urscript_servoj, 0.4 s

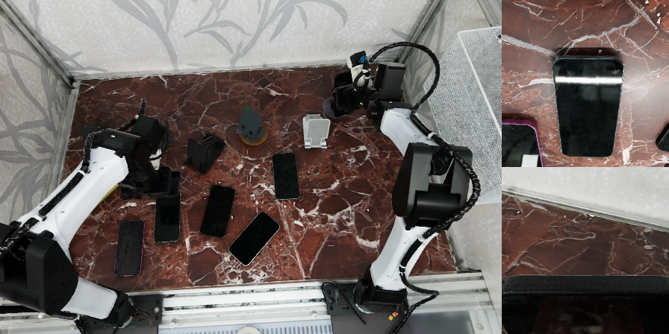R joints -8 119 83 -3 -19 -15, 567 -331 115, 77 22 -60, 27 -96 0, 71. L joints -19 97 75 -69 0 -20, 275 207 109, -5 1 -100, 1 -100 -2, 90. Camera 13 -34 864, 39 0 -92, -5 -100 -2
servoj([-0.1379, 2.0800, 1.4553, -0.0569, -0.3283, -0.2652]) # right
rq_move(56) # right
servoj([-0.3365, 1.6902, 1.3028, -1.2057, 0.0011, -0.3463]) # left
rq_move(3) # left

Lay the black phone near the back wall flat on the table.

servoj([-0.1399, 1.9971, 1.5610, -0.2775, -0.3266, -0.2783]) # right
rq_move(171) # right
rq_move(0) # left
